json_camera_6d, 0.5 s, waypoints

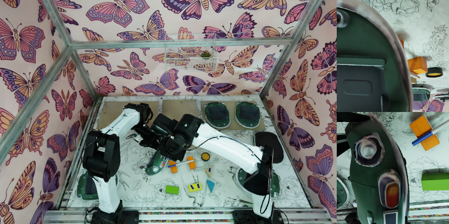R -5 181 720, -25 56 79, 90 44 -2, 24. L -42 171 840, 56 71 42, 43 -69 58, 20. Camera 883, -2 -63 -77
{"right": {"position": [-0.005, 0.181, 0.720], "rotation": [0.357, -0.708, 0.610, 0.900, 0.435, -0.022], "gripper": 0.024}, "left": {"position": [-0.042, 0.171, 0.840], "rotation": [-0.704, 0.147, 0.695, 0.433, -0.687, 0.584], "gripper": 0.020}}

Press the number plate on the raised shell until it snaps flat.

{"right": {"position": [0.002, 0.167, 0.703], "rotation": [0.364, -0.719, 0.592, 0.888, 0.459, 0.011], "gripper": 0.024}, "left": {"position": [-0.045, 0.173, 0.846], "rotation": [-0.714, 0.121, 0.690, 0.444, -0.685, 0.579], "gripper": 0.000}}
